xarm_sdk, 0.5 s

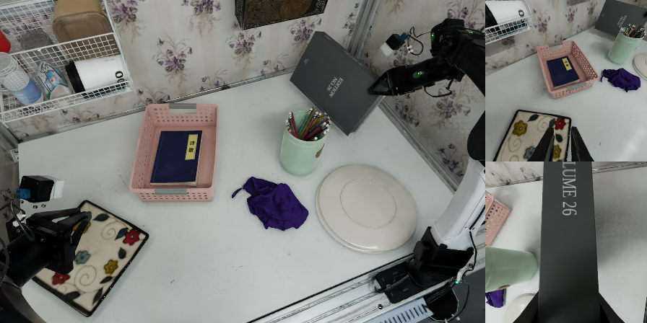R 429 -411 171, 51 44 -73, 23 -90 -38, 44. L 267 337 271, 66 -56 -50, -64 -77 2, 15. Camera -50 161 779, 53 -20 -83, -36 -93 0
right.set_servo_cartesian([429.0, -410.8, 171.0, -152.8, -34.3, -1.6])
right.set_gripper_position(426)
left.set_servo_cartesian([266.7, 336.9, 271.0, 178.1, -59.7, -38.2])
left.set_gripper_position(143)

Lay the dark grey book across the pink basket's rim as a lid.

right.set_servo_cartesian([403.3, -407.7, 230.3, -113.3, -28.7, -41.3])
right.set_gripper_position(0)
left.set_servo_cartesian([266.7, 336.9, 271.1, 178.1, -59.9, -38.3])
left.set_gripper_position(157)
